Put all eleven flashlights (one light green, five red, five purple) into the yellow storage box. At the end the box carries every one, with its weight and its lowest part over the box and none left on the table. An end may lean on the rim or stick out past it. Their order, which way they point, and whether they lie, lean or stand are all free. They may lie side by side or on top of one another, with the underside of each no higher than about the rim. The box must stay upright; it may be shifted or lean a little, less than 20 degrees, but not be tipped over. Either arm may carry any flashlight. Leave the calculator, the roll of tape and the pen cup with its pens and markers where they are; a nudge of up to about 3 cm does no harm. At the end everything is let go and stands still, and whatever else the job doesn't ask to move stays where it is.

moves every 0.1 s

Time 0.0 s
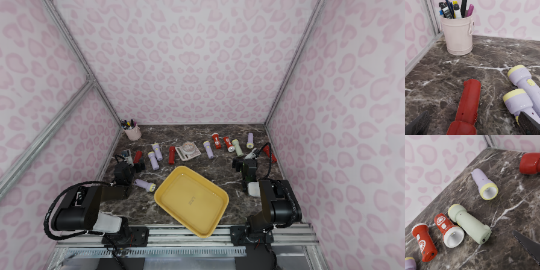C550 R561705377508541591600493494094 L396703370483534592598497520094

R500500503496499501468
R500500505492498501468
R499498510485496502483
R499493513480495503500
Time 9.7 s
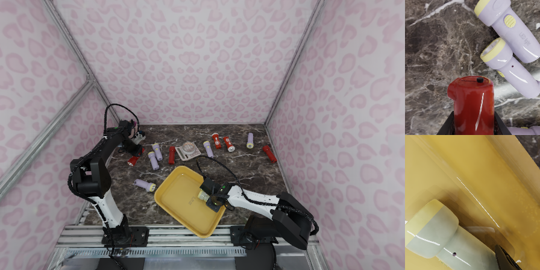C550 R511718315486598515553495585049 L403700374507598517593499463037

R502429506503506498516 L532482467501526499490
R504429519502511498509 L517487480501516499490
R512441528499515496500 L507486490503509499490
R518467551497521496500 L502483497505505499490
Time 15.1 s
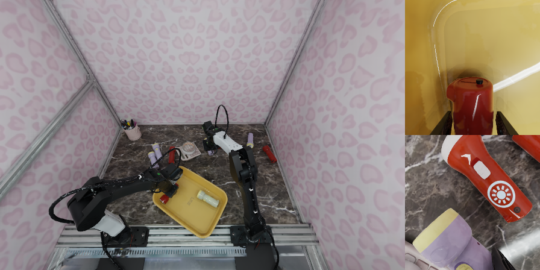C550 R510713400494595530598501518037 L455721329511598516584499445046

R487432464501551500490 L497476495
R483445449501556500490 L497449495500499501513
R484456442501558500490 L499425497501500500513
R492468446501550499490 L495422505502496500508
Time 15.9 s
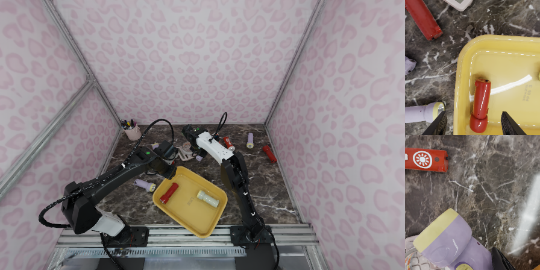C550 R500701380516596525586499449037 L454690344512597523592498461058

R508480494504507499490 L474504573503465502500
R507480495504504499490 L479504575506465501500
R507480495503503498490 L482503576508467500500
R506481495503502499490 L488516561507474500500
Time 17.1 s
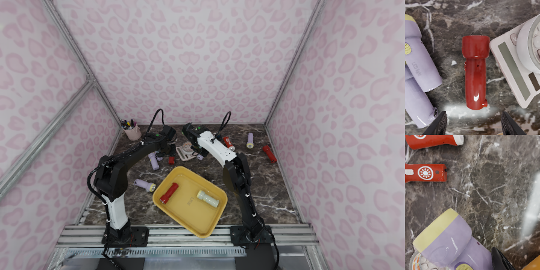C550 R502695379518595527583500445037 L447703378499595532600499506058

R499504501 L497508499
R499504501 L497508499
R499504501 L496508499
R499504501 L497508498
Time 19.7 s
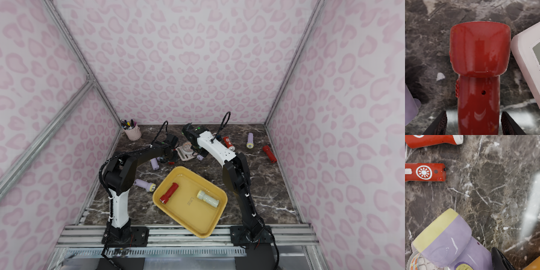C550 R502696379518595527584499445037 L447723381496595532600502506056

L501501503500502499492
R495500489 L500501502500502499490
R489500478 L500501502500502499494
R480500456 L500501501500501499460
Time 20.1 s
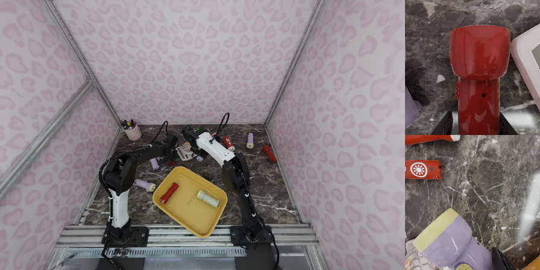C550 R501699376519595525584497446037 L447723381497594533600502505041

R471494439 L501501501499501499460
R466486428504501503490 L501489499499501500463
R465483426505503504490 L501476499499501500463
R468487427505505503490 L502454495499507500463
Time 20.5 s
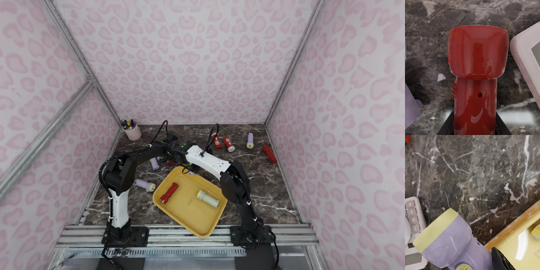C550 R487699353517595526587498451037 L447722381497595531600502504037

R472492427504506502490 L503433493500513499490
R476501426503506500490 L506424482502524498490
R479505425503506499490 L509418472504534497490
R483517433503507500490 L512433457504539497490
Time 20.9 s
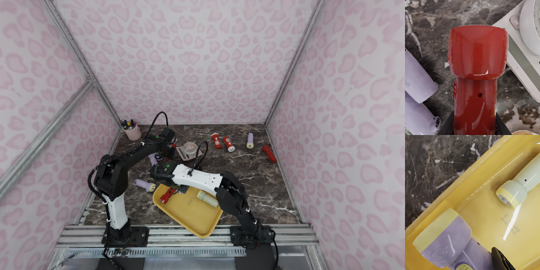C550 R475701328515595527588500452037 L447705376505595530598501482037

R486530440502507499490 L513454445503542498490
R494546460502508499490 L510478446500534500490
R496557476502507499490 L512489453499527500490
R500553490501506499490 L511489474501516499490
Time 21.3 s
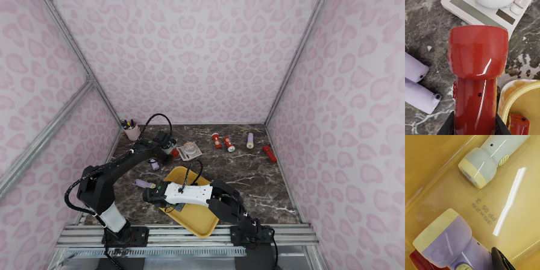C550 R472713315517595528586499449037 L448700362513596525588501453037

R500542497501505500490 L508487487503509498490
R499525499501503501490 L505484495504505497490
R500516499501503501490 L504484497504503497490
R503511498501502500514 L504483498504502497490
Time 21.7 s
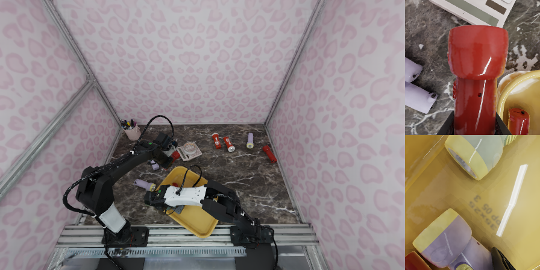C550 R470720315515595528585502448037 L449700360514596524586501448037

R507510497500502498509 L504483498504501497490
R509493497500502497508 L504485498504501497490
R509476498500501496500 L503491498502500498490
R517457510500499496517 L502498499
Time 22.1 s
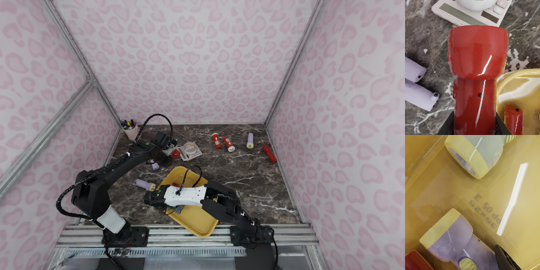C550 R469719315515595528585502447049 L449696360517595528585501447037

R524442522501497497517 L501502500
R540444543502491496509 L500503500
R552449562503487495500 L500503500
R558467573504482494500 L500503500
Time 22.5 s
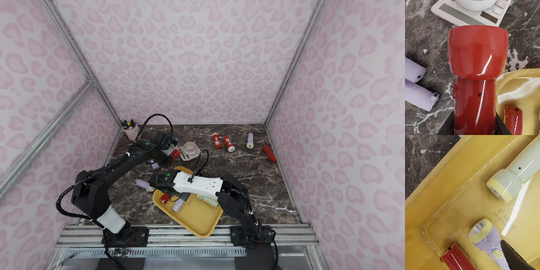C550 R477703329511595530587505452062 L450696360517595528585501447037

R561483575505477492500 L500503500
R555494574505472492500 L500502500
R547496576507469495500 L500503500
R543493578508468497500 L500502500
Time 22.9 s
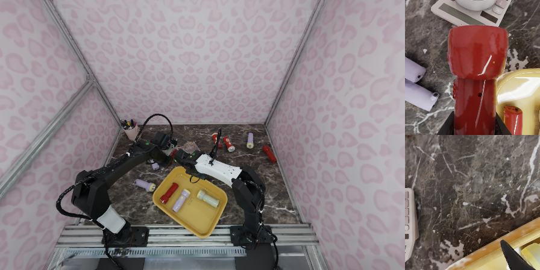C550 R497702353511594533595500469062 L450696359517595528585500447037

R540492579508467498500 L500502500
R537491579508467500500 L500502500
R535492577507467501500 L500502500
R534494577507468501500
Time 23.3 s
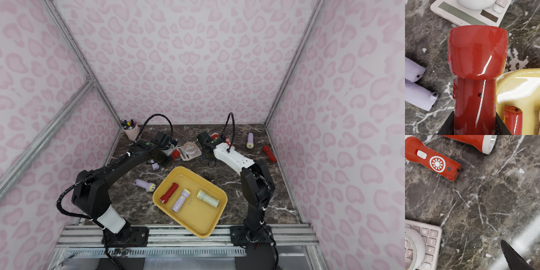C550 R514701378503592539600500492062 L450696359516595527585500448037

R531495580506470501500
R526500577505474501500
R524503572504477502500
R512509551503483502500
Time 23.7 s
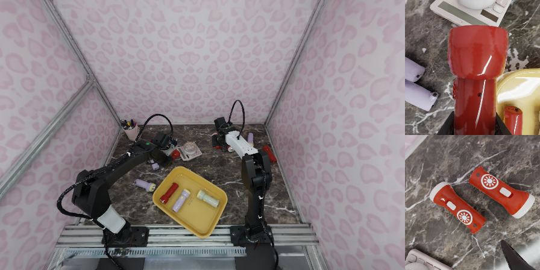C550 R527701403495590543599501511062 L450696359516595527585500448037

R503513534502487502500
R494514517501491501500
R489512512501494502500
R491506510502496502500
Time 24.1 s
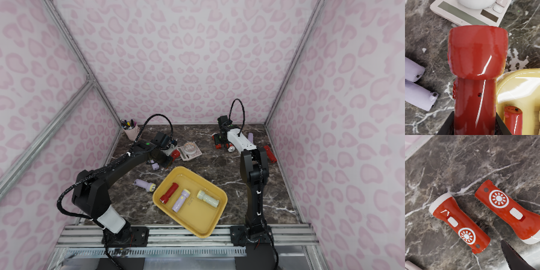C550 R529705408493591541598500518062 L450696359516595527585500448037

R492501509503497503500
R493499507503498503500
R493498507503499503500
R494499506503499502500
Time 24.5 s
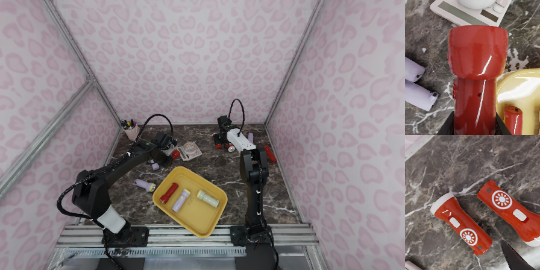C550 R528706408492591541598500519062 L450696359516595527585500448037

R494499506502499502500
R495499505502499502500
R496500503
R497501502
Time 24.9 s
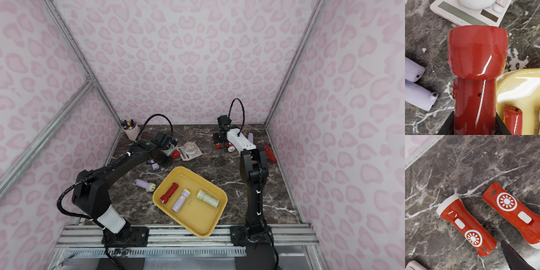C550 R527705410490589544598501519062 L450696359516595527585500448037

R498502500
R499502499
R499502499
R500502499
hold
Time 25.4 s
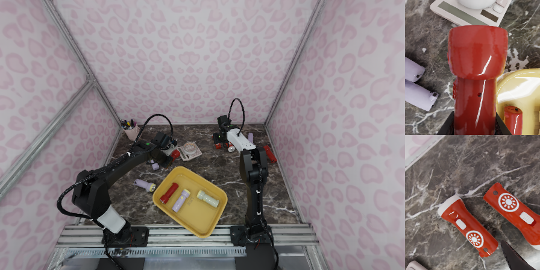C550 R527705410490589544598502519062 L450696359516595527585500448037

hold
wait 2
R497512502500498500500 L505501490
R495524506499496500500 L510503479
R493539512499496500500 L519505458
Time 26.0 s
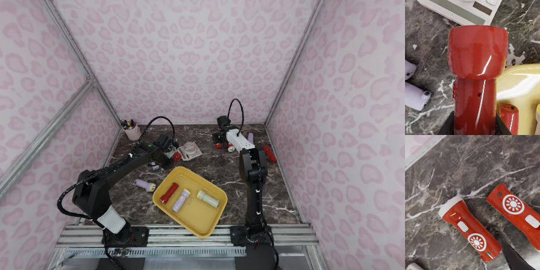C550 R526709412489589544598502521062 L452699354516596524584499446037

R492550515498496500500 L524501445
R493541515 L528495438505498498490
R494525516 L530494438507496497490
R495505515504499501500 L529501439506493497490
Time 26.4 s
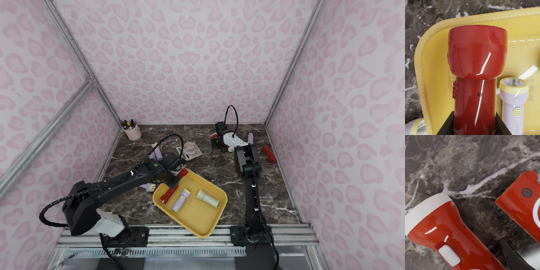C550 R525724413489592538597502524062 L463702331516596523581500441037

R500500500500500500500 L500500500500500500490
R500500500 L500500500500500500490
R501500497 L495496512
R501500497 L505495494502503499490
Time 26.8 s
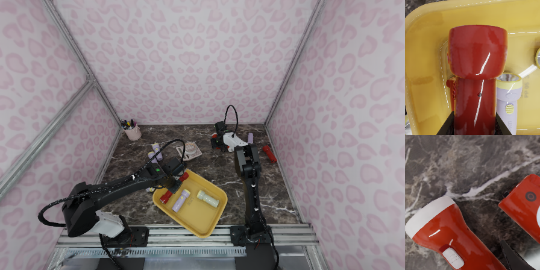C550 R525724414489591539597502524062 L464703328515596522581501441037

R501500497 L505495494501503499490
R501500497 L499496500
R501500497 L498495502
R501500497 L498495502
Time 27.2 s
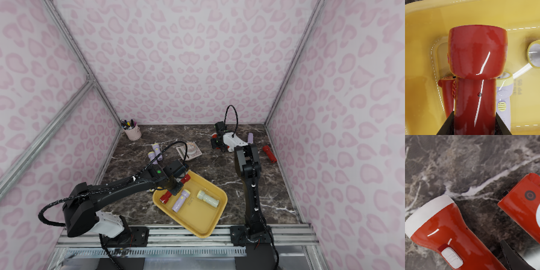C550 R525724414489591539597502524062 L465703327516596521580500440037

R501500498 L498496502
L498496502
L498496502
L499497501
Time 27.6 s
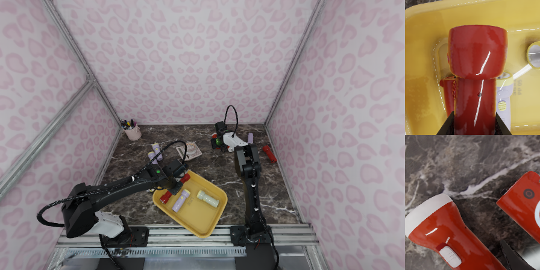C550 R525724413489592538597502524062 L465702327517596522580500440037

hold
hold
hold
R499496503502500501500 L505504489501499500490
R499493506503500501500 L510507477502497499490
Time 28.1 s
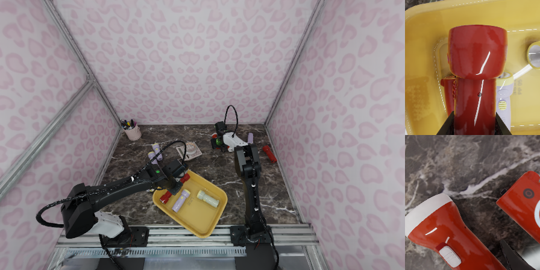C550 R525724413489592538597502524062 L464702327516596522580500440037

R498493510505500501500 L519518458504494498490
R498494514506500502500 L527525445505491497490
R498494513506500502490 L526535453505489496490
R498495512505500502490 L522540467505487495490
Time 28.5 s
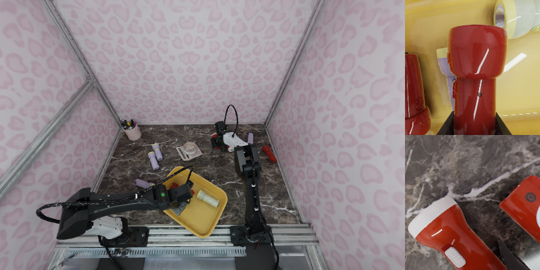C550 R525723414489591540597502524055 L471710307517595525579502439037

R499496510504500501488 L514538489504487496490
R499497508504500501493 L509535501504489497490
R500498507503500501460 L506524506503492498490
R500500506503500501460 L504518505502495499490
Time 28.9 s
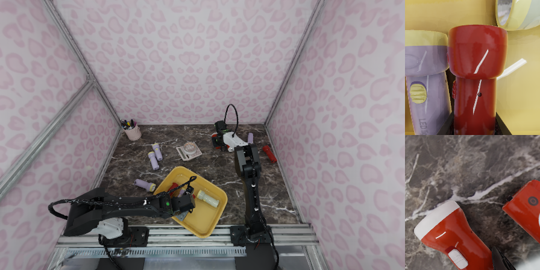C550 R524722416488590541597502524037 L473719305516595528584502446037

R500488505502500500464 L504511504502497499514
R500475504502500500464 L502509503502498500508
R498453499502491499464 L499493503502498501507
R496435494502482497490 L497478502
